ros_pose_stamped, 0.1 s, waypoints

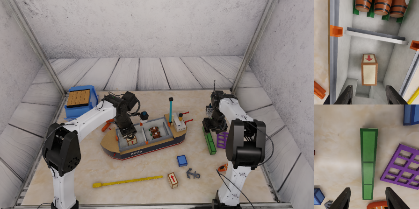R 357 -334 82, 0 0 -100, 5 -100 0, 56. L 346 82 109, 6 -13 -99, -90 -44 0, 48. Camera -136 -49 865, 66 -1 -75, -2 -100 -1
right_pose: {position: {x: 0.3573, y: -0.3343, z: 0.0815}, orientation: {x: -1.000, y: -0.026, z: -0.002, w: 0.001}}
right_gripper: {position: 0.0555}
left_pose: {position: {x: 0.3455, y: 0.0824, z: 0.1095}, orientation: {x: 0.846, y: -0.528, z: 0.061, w: 0.037}}
left_gripper: {position: 0.0476}

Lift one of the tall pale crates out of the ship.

right_pose: {position: {x: 0.3574, y: -0.3349, z: 0.0816}, orientation: {x: -1.000, y: -0.026, z: -0.003, w: 0.000}}
right_gripper: {position: 0.0569}
left_pose: {position: {x: 0.3447, y: 0.0833, z: 0.0736}, orientation: {x: 0.846, y: -0.528, z: 0.060, w: 0.035}}
left_gripper: {position: 0.0484}
